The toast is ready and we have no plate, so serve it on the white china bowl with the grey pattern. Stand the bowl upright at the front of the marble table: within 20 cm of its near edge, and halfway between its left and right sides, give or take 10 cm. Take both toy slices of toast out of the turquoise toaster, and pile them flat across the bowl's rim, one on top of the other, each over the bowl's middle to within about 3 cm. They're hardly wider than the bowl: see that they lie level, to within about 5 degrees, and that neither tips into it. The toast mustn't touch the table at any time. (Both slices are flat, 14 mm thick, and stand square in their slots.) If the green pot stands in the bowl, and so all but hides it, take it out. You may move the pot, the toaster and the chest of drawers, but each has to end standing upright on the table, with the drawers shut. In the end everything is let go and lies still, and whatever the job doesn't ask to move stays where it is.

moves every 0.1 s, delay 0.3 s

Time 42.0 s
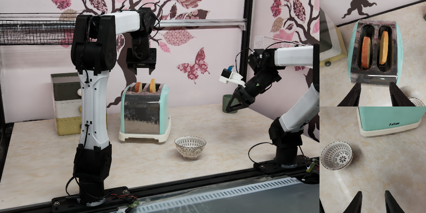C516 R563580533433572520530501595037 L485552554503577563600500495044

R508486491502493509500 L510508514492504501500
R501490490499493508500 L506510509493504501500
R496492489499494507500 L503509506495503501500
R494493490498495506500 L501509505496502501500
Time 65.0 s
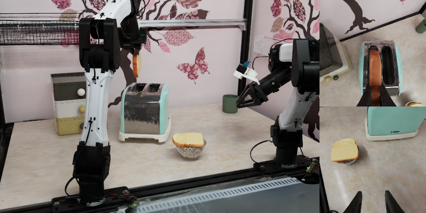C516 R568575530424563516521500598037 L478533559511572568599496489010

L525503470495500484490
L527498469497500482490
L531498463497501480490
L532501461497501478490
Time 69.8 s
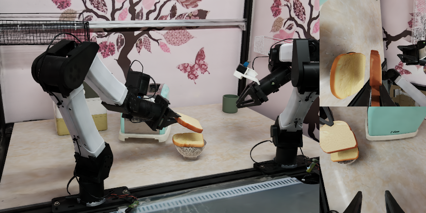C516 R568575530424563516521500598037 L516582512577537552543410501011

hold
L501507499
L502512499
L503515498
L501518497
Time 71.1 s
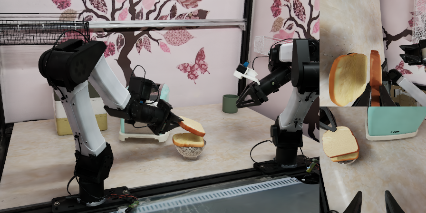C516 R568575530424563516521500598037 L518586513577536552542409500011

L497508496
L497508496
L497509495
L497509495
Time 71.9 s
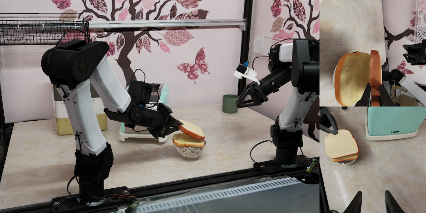C516 R568575530424563516521500598037 L518589512577537552543410501011

L499500500500500500514
L499500500500500500514
L497500500500500500525
L496500500500500500514
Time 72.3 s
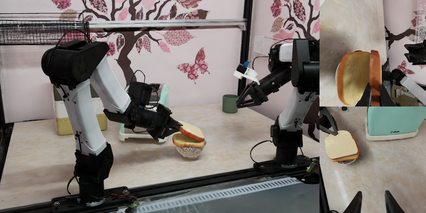C516 R568575530424563516521500598037 L518590512577537552543410501011

L495499499500500500522
L494498500500500500515
L492498499500500500517
L491500498500501500509
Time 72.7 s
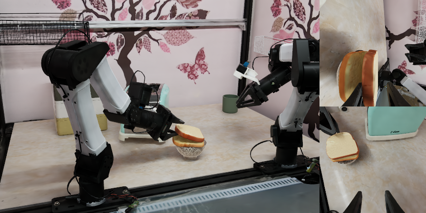C516 R568575530424563516521500598037 L517590512577538552543410502040

L488502497499502501505
L486503497
L481498496499503501500
L477494494499503501500
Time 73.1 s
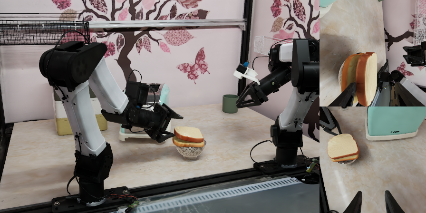C516 R568575530424563516521500598037 L514589513576536554542409502060

L473487492498504501500
L471484490497504502500
L475482490497505502500
L480479491497506502500
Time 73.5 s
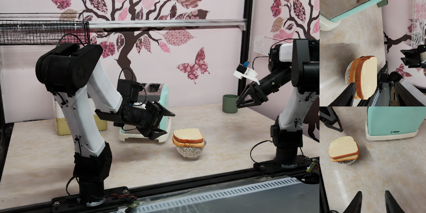C516 R568575530424563516521500598037 L506586514575534557541409501060

L491487490496507501500
L498496490496506501500
L503501490496506500500
L502499494498504500500
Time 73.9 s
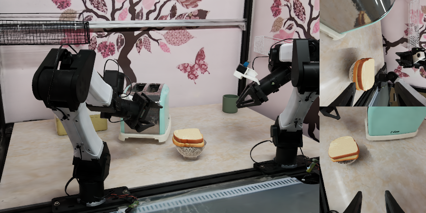C516 R568575530424563516521500598037 L497579514574535557542409501060

L502497496499503500500
L501496497
L501495499
L500495500
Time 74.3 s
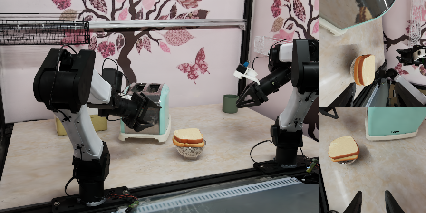C516 R568575530424563516521500598037 L498580512576537554542410503060

L500496501
hold
hold
hold
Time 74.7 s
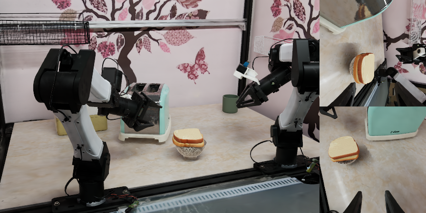C516 R568575530424563516521500598037 L498579511577537552543410502060

hold
hold
hold
hold
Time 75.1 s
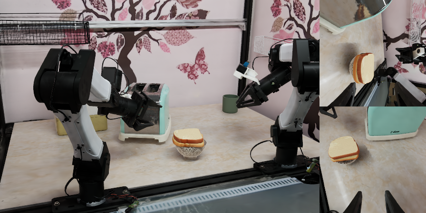C516 R568575530424563516521500598037 L498579511577537552543410502060

hold
hold
hold
hold
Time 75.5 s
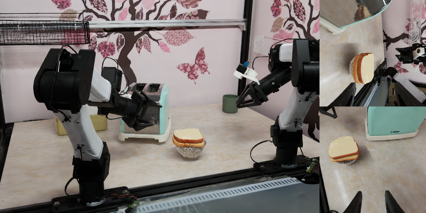C516 R568575530424563516521500598037 L498579511577537552543410502060

hold
hold
hold
hold
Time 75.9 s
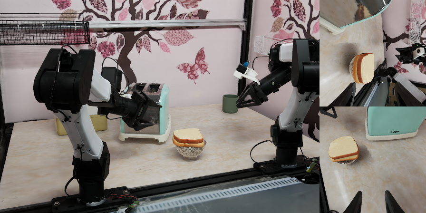C516 R568575530424563516521500598037 L498579511577537552543410502060

done
